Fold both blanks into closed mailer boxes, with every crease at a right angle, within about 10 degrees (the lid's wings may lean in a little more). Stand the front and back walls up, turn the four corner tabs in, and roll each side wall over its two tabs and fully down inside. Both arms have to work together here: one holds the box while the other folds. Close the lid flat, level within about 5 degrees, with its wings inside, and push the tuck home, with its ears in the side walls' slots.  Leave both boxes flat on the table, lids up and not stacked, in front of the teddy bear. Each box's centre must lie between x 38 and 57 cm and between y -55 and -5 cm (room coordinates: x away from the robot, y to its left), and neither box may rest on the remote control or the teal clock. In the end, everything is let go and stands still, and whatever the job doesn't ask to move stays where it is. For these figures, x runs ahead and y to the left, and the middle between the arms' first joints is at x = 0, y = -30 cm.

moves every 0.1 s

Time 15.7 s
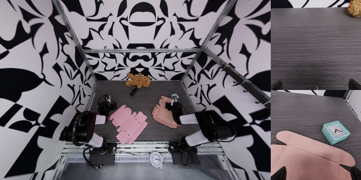C551 R593681358524547585597482483094 L437680362498547588600503501095

R495502468480510507493
R490505437460520514493
R478497428454526521487
R472501424451530525490
R467512424447529525486
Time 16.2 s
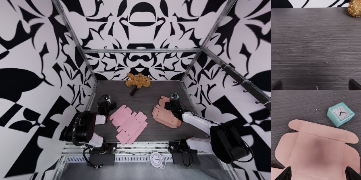C551 R584676349521572566597495474077 L437680362498547588600503501095

R463509427449528525490
R475506442462522518495
R491509455473516510500
R504513463482510503500
R505508477488506500500
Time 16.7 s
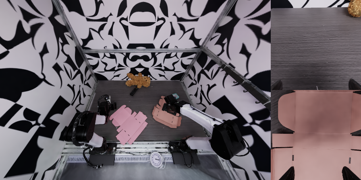C551 R575676336514592535591502458070 L437680362498547588600503501095

R503504487493504499500
R503502492495502499500
R501500496497501499500
hold
R500498501
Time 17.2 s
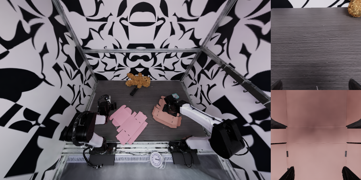C551 R576677332516594529589499454070 L437680362498547588600503501095

hold
hold
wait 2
R497512507504500501500
R494523513507500502500
R494537510505500502500
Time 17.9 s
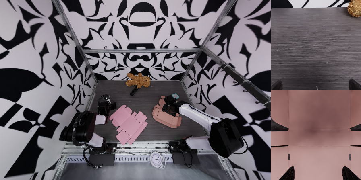C551 R576679334515594531589501454070 L437680362498547588600503501095

R495545503
R496536501502500501500
R497526501502500501500
R498519501502500500500
R500520498500500500500
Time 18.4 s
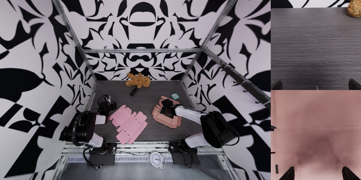C551 R575693334515594529589500455070 L437680362498547588600503501095

R501516495
R502511496
R501507497
R502507495
R502507495
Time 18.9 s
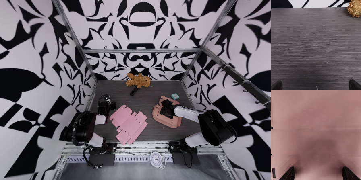C551 R575695334515594530589500455070 L437680362498547588600503501095

R502507494
R502507494
R502506494
R512507487499495499500
R521507480499491499500
R534507469498489499500
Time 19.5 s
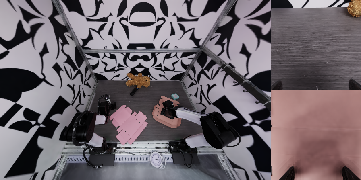C551 R578694332514593533591502458070 L437680362498547588600503501095

R545508461495489499500
R544508460495493499500
R540507463495497499500
R523508472495497499500
R510507480495496500500
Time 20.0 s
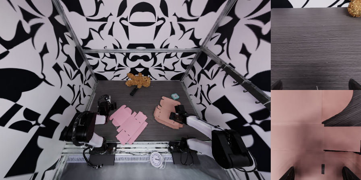C551 R594694323515593533591501459070 L437680362498547588600503501095

R501496475490496500500
R500485465485497500500
R498457475491498500500
R494432494502498501500
R495445501504498501500
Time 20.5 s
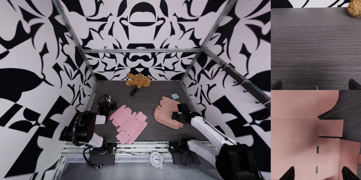C551 R594683319514594530592499461070 L437680362498547588600503501095

R497473495
R499500486494500500500
R499505487494500500500
R499502494
R499500497
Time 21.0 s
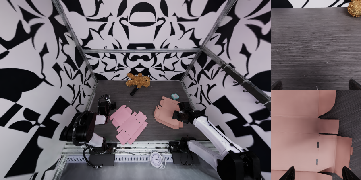C551 R593677318514594530592499461070 L437680362498547588600503501095

R499500498
hold
hold
hold
hold
